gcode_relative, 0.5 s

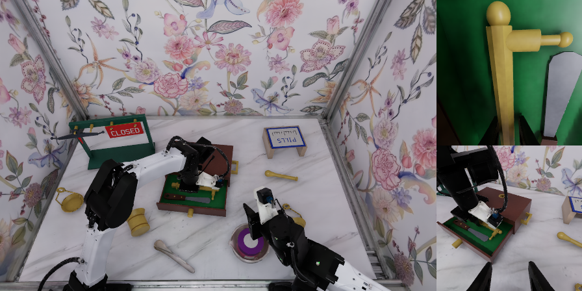R 209 -155 174, 86 39 -32, 41 -91 -1, 40. L 354 39 30, 15 0 -99, -98 12 -14, 22. Camera -144 -53 865, 64 0 -77, -1 -100 0

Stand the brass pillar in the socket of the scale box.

T1 G91 G1 X0.0 Y0.0 Z0.0 A0.0 B0.0 C0.0 S40.1
T2 G91 G1 X0.4 Y-0.2 Z2.3 A0.0 B0.2 C0.0 S0.0
